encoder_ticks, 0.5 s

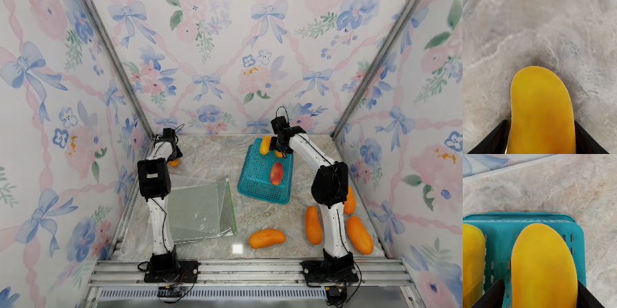R joints 18 131 123 -56 18 29, 536 -183 130, 48 -16 -86, -27 -96 3, 67. L joints 8 140 114 -39 -12 -24, 560 418 18, 38 25 -89, 56 -83 1, 64. Camera -113 73 882, 63 0 -78, 0 -100 0
2256,3540,3442,1415,2254,2379,67,2139,3644,3344,1604,1915,1779,64

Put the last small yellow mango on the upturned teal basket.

2262,3541,3564,1302,2259,2386,68,2141,3643,3352,1601,1919,1782,45
